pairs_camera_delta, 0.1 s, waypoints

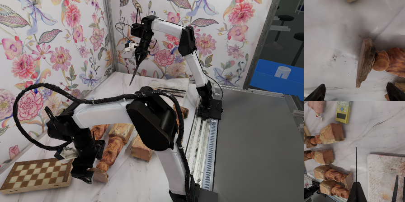R -82 -225 1048, -33 92 21, 36 -8 93, 2. L -206 241 632, 6 83 56, 9 -56 82, 95. Camera 675, -1 -80 -59

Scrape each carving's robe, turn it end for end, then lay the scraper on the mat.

R: position x=+0 y=+0 z=+0 rotation rx=+0.0 ry=-0.2 rz=-0.1 grip=-2 | L: position x=+2 y=-31 z=+7 rotation rx=+2.0 ry=-8.5 rz=-4.3 grip=+1
